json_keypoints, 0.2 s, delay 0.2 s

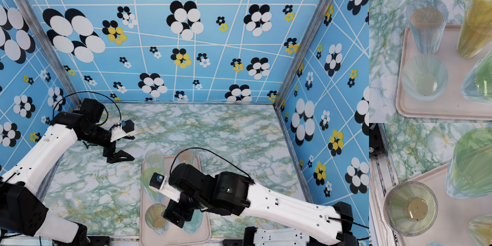R 93 -26 243, 19 58 -79, 95 -31 -1, 87. L 286 133 236, 10 -70 -70, -99 -16 2, 89. Camera -132 -79 889, 64 2 -77, 2 -100 -1
{"right": {"points": [71.0, -95.2, 338.5, 42.3, -9.0, 243.6, 144.1, -42.4, 243.0]}, "left": {"points": [273.8, 217.5, 320.9, 231.5, 124.5, 237.4, 339.6, 141.6, 235.4]}}

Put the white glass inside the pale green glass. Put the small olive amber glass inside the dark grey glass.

{"right": {"points": [73.8, -102.5, 349.7, 46.3, -17.4, 253.5, 147.6, -52.0, 253.4]}, "left": {"points": [273.5, 217.4, 320.9, 231.4, 124.4, 237.4, 339.7, 141.7, 235.5]}}
